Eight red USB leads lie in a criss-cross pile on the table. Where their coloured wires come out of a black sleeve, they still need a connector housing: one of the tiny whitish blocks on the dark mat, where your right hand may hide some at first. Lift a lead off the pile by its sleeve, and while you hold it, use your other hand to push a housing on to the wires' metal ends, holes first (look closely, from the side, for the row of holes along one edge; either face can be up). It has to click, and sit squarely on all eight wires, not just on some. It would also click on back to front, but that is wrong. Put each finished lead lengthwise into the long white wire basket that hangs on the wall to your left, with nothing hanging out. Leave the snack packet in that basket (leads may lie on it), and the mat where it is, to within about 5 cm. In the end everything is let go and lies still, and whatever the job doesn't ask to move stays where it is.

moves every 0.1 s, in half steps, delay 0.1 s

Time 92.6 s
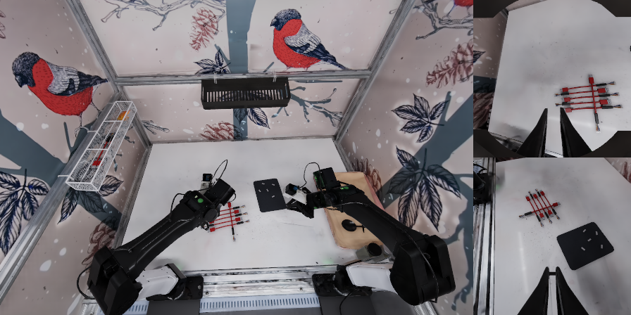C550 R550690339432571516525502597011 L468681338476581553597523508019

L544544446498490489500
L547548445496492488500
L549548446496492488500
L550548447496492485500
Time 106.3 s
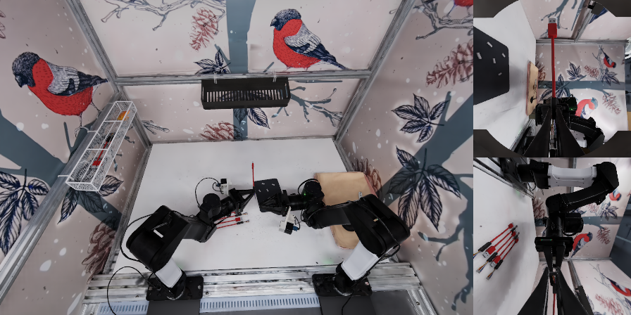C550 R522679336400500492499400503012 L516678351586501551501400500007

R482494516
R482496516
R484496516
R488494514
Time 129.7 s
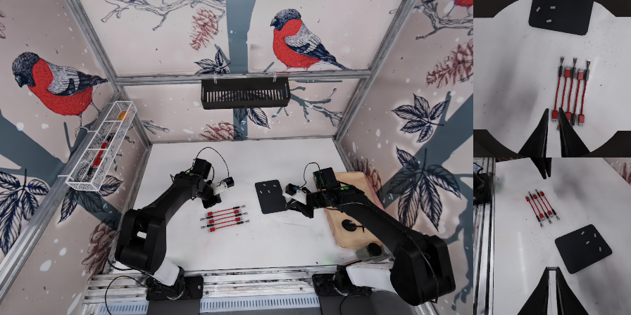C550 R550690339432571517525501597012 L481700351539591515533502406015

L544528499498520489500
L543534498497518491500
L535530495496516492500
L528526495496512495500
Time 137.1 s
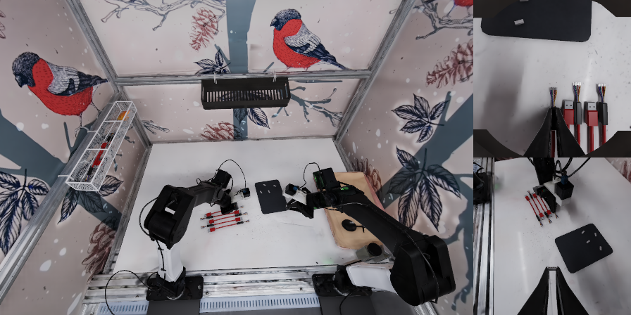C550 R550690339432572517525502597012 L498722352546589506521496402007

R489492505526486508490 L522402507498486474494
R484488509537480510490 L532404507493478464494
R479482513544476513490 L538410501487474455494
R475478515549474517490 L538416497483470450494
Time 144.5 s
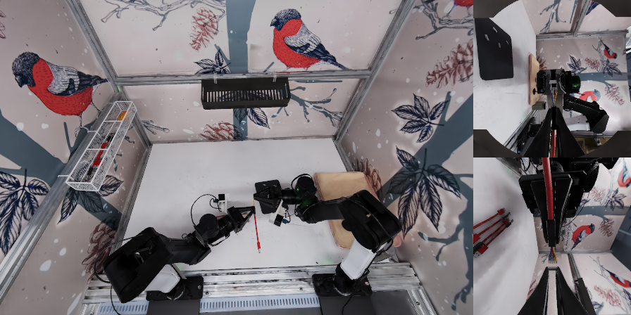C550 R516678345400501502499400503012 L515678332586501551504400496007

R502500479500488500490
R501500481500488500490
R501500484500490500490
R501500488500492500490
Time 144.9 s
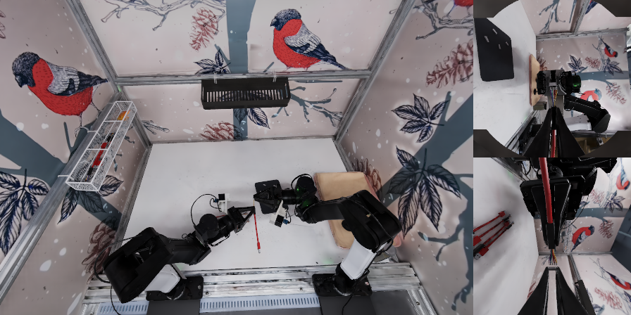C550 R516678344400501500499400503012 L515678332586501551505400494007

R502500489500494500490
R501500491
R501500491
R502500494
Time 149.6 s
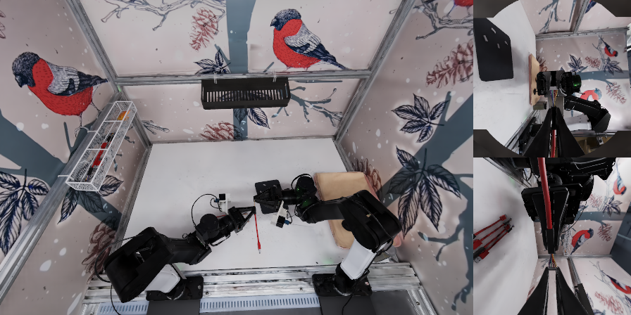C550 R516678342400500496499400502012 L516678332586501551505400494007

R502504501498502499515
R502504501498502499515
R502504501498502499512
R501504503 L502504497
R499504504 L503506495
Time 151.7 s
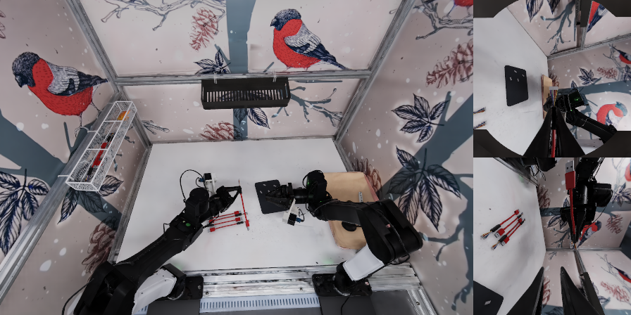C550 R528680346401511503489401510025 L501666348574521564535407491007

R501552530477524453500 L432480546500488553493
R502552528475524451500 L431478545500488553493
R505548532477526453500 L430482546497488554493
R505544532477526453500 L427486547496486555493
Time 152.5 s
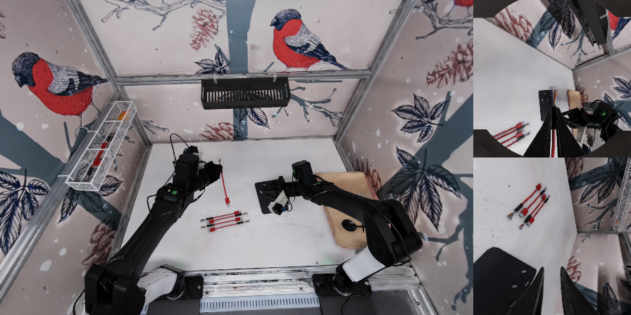C550 R527690356418554519455418536025 L483655365549547574573431496007

R511554530469528453500 L415474544499482555494
R512552528469528453500 L414472541496482555494
R512550528471530454500 L413470540496482555494
R514550526472530452500 L408468539496482555494
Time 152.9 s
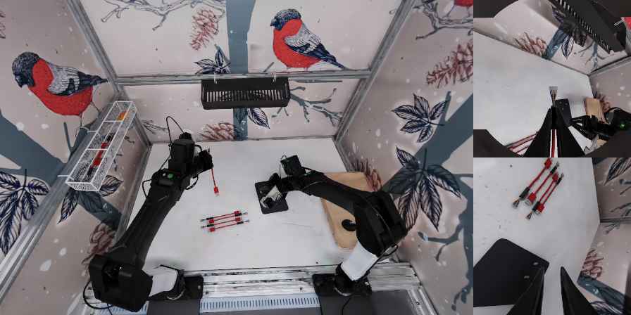C550 R527697362435573520443435551025 L472650374531555577586450501007

R515550525472530452500 L406468535496482555493
R516548523469530453500 L405468532496482555494
R516548523469530453500 L405468532496482555494
R518548520469530453500 L405466532493482556493
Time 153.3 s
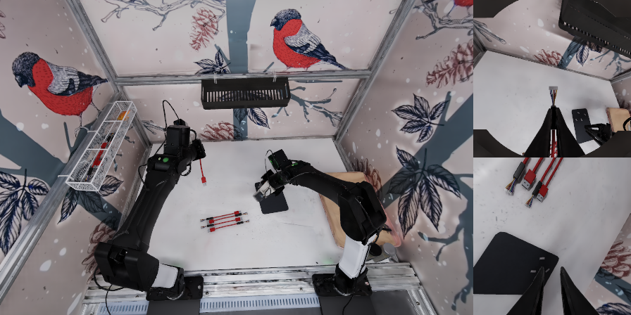C550 R527702368455587519439455565025 L461644382512559580595471507007

R519548515469528453500 L404464531493480556494
R521548512468528451500 L404462531493480556494
R520546509468528451500 L402462527493480556494
R523550501470526455500 L400462526492480555494
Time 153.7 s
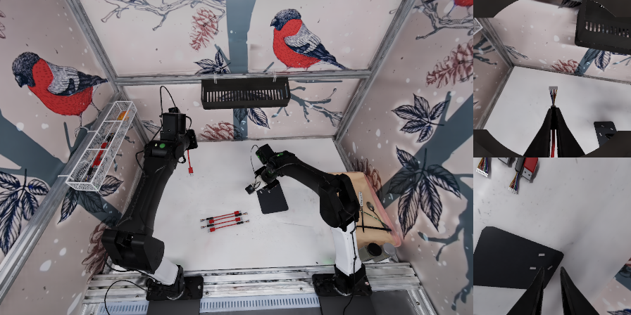C550 R526707375476596514442474577025 L450638389492560580599493515007

R526554494472522459500 L399460523492480555494
R527556482476516467500 L400460522490480554494
R523554480481510475500 L400458522489480555493
R519544479486506485500 L402458520489478555494
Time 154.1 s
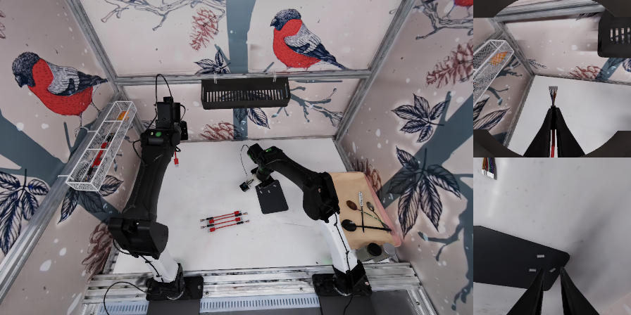C550 R527714378493600507447491584025 L437632396472556578596516522007

R510534485490502490500 L402458520489478555494
R505524489493500495500 L401460517489478555494
R505522489493500495500 L399458516487478554494
R505522489493500495500 L399454516487478554494
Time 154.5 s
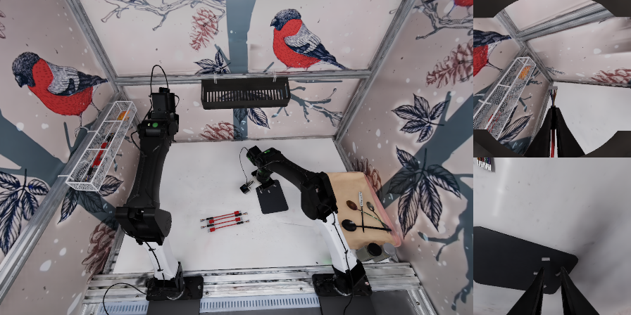C550 R528716377497600505449494586025 L425626401454549574587539529007

R505522489493500495500 L401448517490478554494
R505522489493500495500 L402448516490478554493
R503522488492498497500 L405448515490478554493
R503520488492498497500 L404444517493478553493
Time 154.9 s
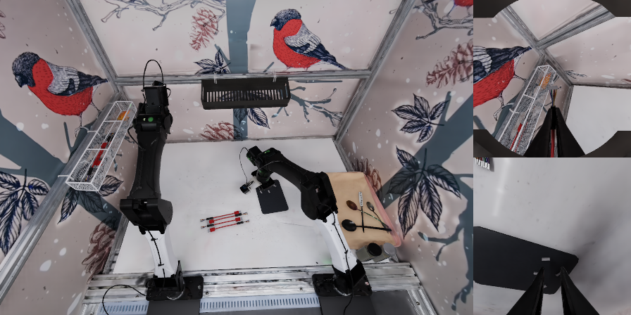C550 R528717377497600505449495586025 L412621406438538568573559533007

R502516489492498497500 L404442517493476553493
R501510491 L406444513493478549493
R502502494 L407446509495480543493
R499494497 L411460500497484532494
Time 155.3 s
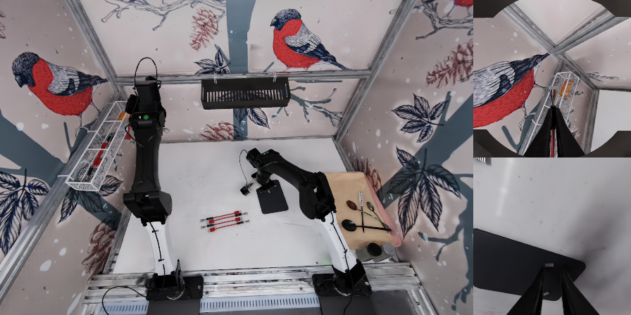C550 R529720376499600502449498586025 L398615411425524562555576536007

R497492501 L412468494500486524494
R497492501 L416478489502490516494
R494492501 L418490493503494509494
R495492504 L427508497501500503494
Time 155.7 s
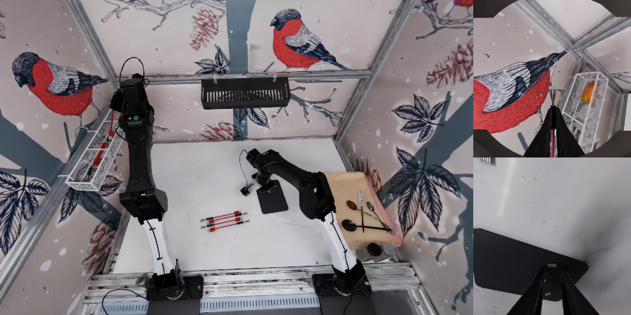C550 R530720375500600501449500586025 L385610409419515557543581540007

R495492504 L436522502497504498494
R495494504 L454540503493508488494
R498496503 L470548501491512482494
R499498502 L486564495488514472494
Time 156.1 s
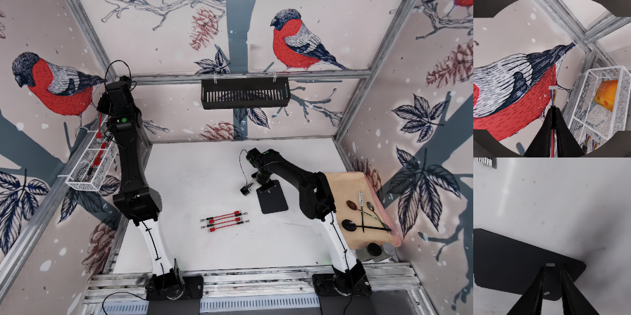C550 R529719375499600501448499586025 L375612408420517557545580539007

L495578489482516466494
L501578474480516462494
L505570457478514461494
L507550440480512462494
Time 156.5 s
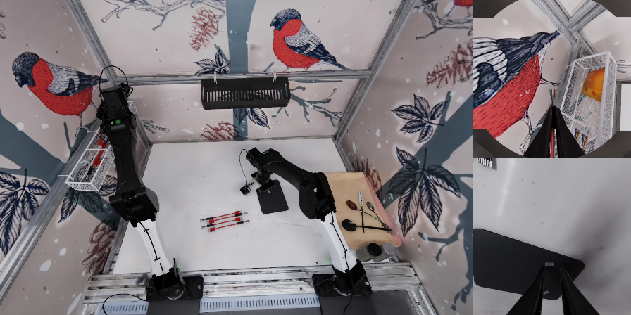C550 R529719376499600501448498586025 L373624408428533561559576529007

L512518429486510467494
L515496428493508471493
L516486445496504481493
L514490454497504483493
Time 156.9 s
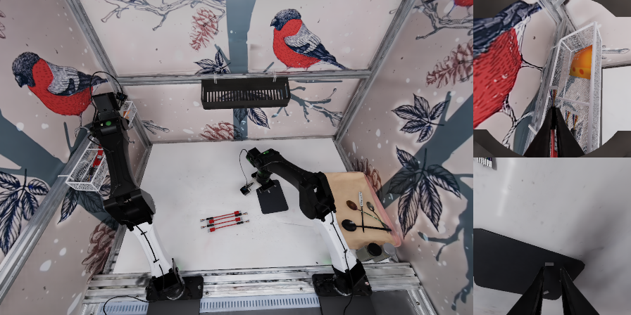C550 R529719376499600501448498586025 L373631401437549560571568520007

L513498460494504484493
L508494460496502485493
L505486457497500486493
L504482459501500488493
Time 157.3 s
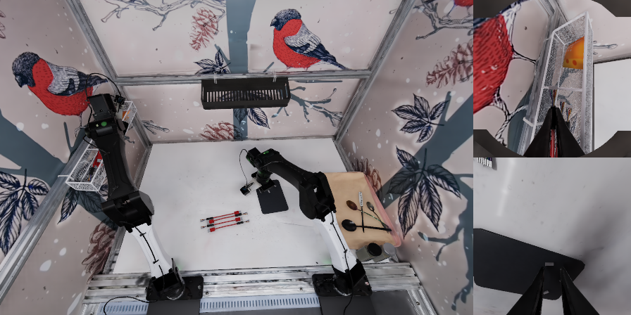C550 R529719376499600501448498586025 L374633398442556560576563515007

L505482467501500491493
L505488467498500492493
L508488464498500492494
L506484466500500493493
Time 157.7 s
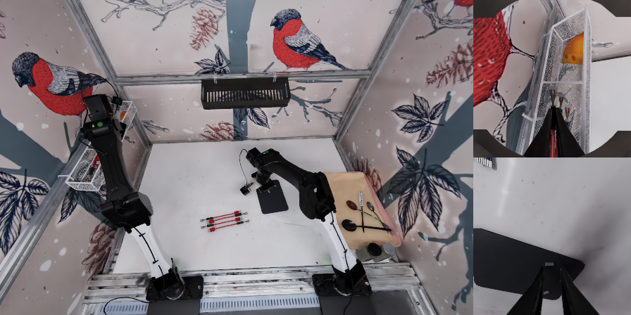C550 R529719376499600501448498586025 L374634396445559559579560514007

L504480469
L505478472
L504478476
L504478476
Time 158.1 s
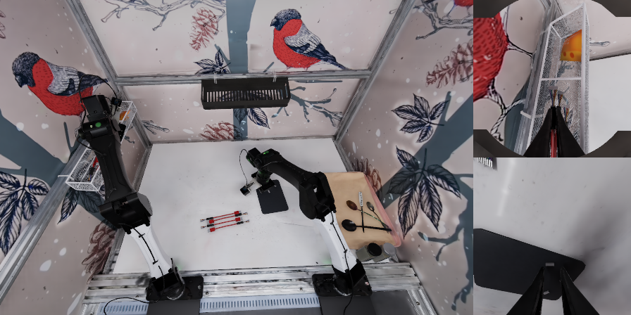C550 R529719375499600501448498586025 L374634395447560559580558513007

L504478476
L503478478
L501480484
L500486493
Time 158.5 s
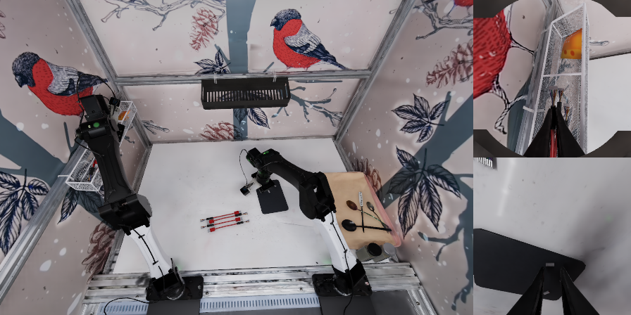C550 R529719375499600501448499586025 L375633392447561559581557513007

L500494500
hold
L498502503
L498504503
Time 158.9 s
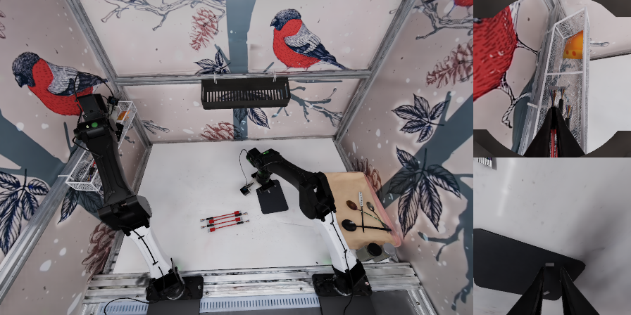C550 R529719375499600501448498586025 L375631391447560559581557514007

L498504503
L498504503
L498504503
L498504503
L498504503
L498504503
R499500497499504502500 L498504503500500500514
R497500493496508502500 L499504502500500500513
R497500493496508502500 L499504502500500500511
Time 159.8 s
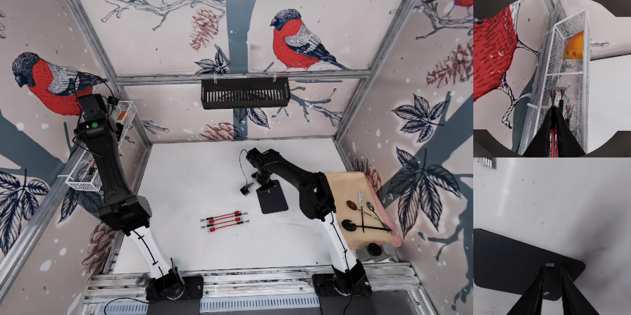C550 R529720375499600501449499586025 L375631392447560560581557514013

R496498495498508503500
R498504496497506501500 L501494498
R499508494 L501490498
R501512496496502499500 L501492498
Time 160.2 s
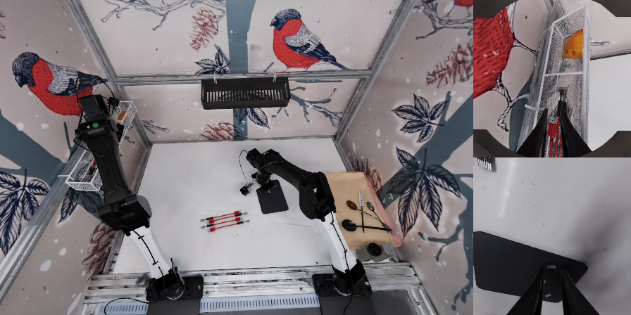C550 R529720375499600500450499587025 L374633392447561559581557514018

R501516496 L501492498
R501518496494502498500 L501492498
R500524493494502498500 L501492498
R502524494494502498500 L501492498
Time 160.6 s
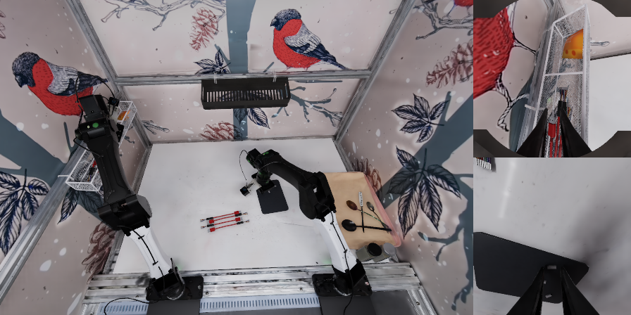C550 R529721375499600500451500587025 L374632392447560559581557514018

R501518496494502498500 L501496498
R499516494
R501514496
R499512497
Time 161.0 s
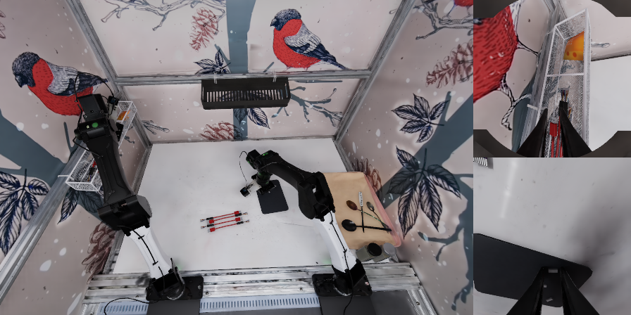C550 R529722374499600499451501587025 L374631392447560560580557515018

R499510497
R499508497
R499508497
R499508497
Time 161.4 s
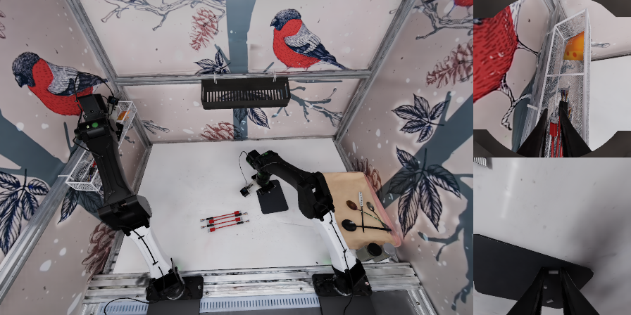C550 R529722374500600498451502587025 L374631392447560560580557515018

R499508497
R499506497 L501504498
R499506497
R499506497
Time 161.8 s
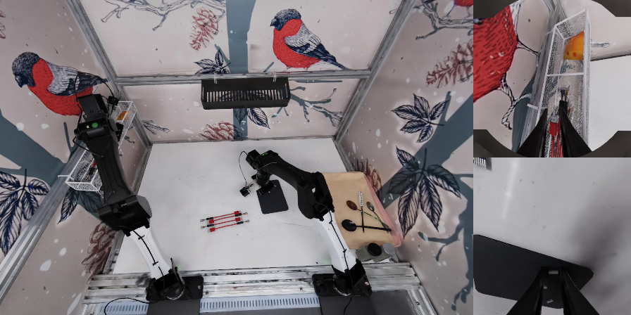C550 R529722374500600498451502587025 L374631392447560560581557515018

R499506497
R499506497
R499506497
R501504498500500500483 L501496498499500502500
R501502498500500500483 L502492497498500503500
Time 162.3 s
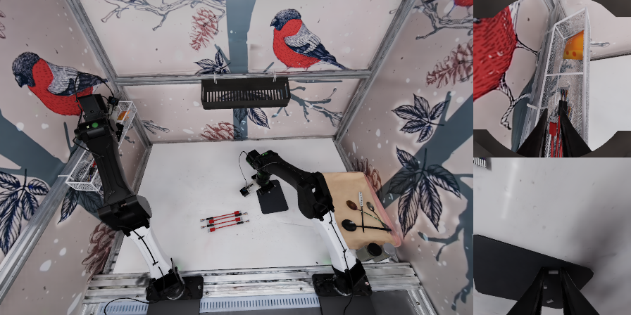C550 R529722374499600498451502587021 L375632392447560560581557514018

R503502495498500499491 L511482491498500511500
R505502493 L518472488499500519500
R505496496498500499488 L535470485499500526500
R505492496500500500488 L547464491502500536500
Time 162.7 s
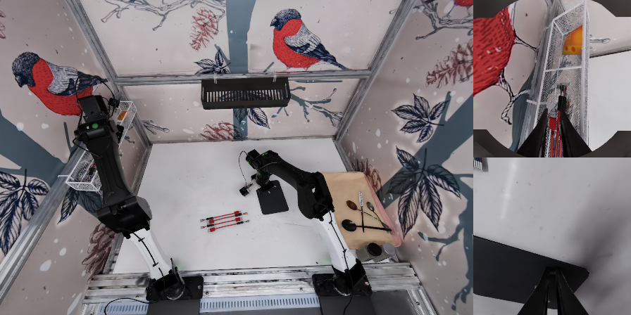C550 R528722375498600498451501587012 L376632389445561558579559513018

R504478498503500499489 L564470502505500535500
R502466501506500502490 L568478510507500532500
R501448503508500506490 L565496508504502522500
R499430504512502508490 L560510504501504513500
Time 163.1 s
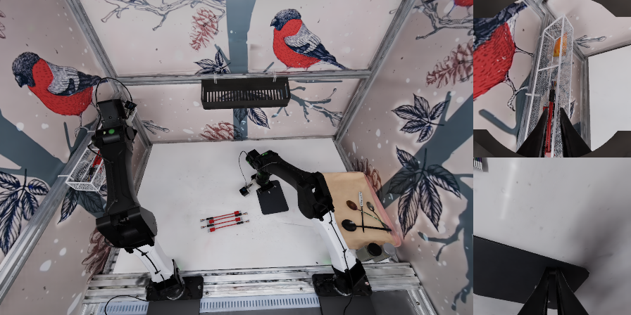C550 R528722375498600498451501587011 L388631387440554559572569510018

R503416495511506515490 L551524493497510505500
R510404490514512522490 L550530483494516498500
R519394479513522531490 L550540476492524494500
R519388479516530537490 L555544477490532490500
